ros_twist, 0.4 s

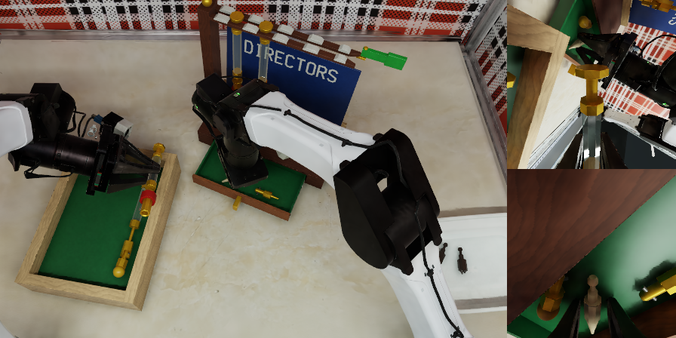R 372 -4 23, 7 2 -100, -94 -34 -7, 24. L 323 145 131, -6 -92 -40, 32 -39 86, 14. Camera -6 0 755, 47 -4 -88, -2 -100 3

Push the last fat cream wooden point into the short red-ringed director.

right_twist: {linear: {x: 0.000, y: 0.003, z: 0.003}, angular: {x: 0.00, y: 0.00, z: 0.00}}
right_gripper: {position: 0.011}
left_twist: {linear: {x: 0.000, y: 0.000, z: 0.000}, angular: {x: 0.00, y: 0.00, z: 0.00}}
left_gripper: {position: 0.000}
